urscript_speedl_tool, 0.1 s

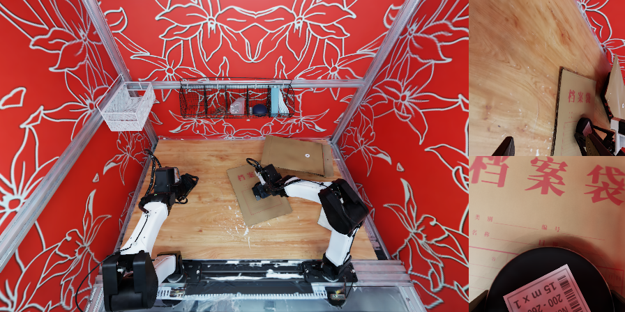R 140 853 496, -20 87 44, 89 -3 46, 91. L -193 726 454, 34 64 69, 62 -71 35, 59. Camera 881, -1 76 65, 100 1 0

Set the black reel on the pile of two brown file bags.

speedl(in_tool([-0.007, 0.001, -0.005, 0.00, 0.00, 0.00]), a=5) # right
rq_move(52) # right
speedl(in_tool([0.000, 0.000, 0.000, 0.00, 0.00, 0.00]), a=5) # left
rq_move(97) # left
